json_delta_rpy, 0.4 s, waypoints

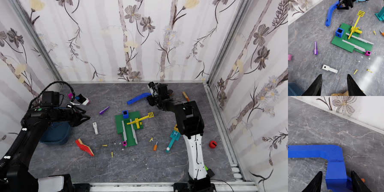R 571 -108 45, 67 45 -59, 54 -84 -1, 46. L 312 238 217, 45 -54 -71, -76 -65 1, 39. Camera -128 -65 903, 64 0 -77, 0 -100 0

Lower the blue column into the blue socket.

{"right": {"position": {"x": 12.0, "y": 8.0, "z": 12.0}, "rotation": {"roll": 0.9, "pitch": -3.5, "yaw": 0.1}, "grip": 0.52}, "left": {"rotation": {"roll": 0.5, "pitch": 0.3, "yaw": -0.1}, "grip": 0.44}}
